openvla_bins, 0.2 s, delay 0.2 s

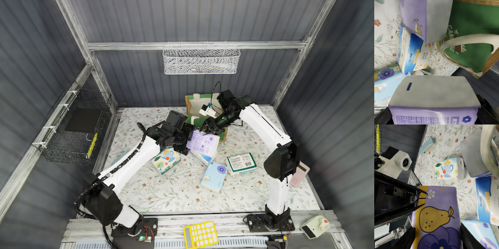R 75 45 778, -74 55 39, 53 13 84, 47. L 21 68 781, 52 13 84, 28 -96 -2, 86. Camera 881, -1 -63 -77

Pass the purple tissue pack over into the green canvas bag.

128 128 128 128 128 127 5 129 129 127 128 128 128 128
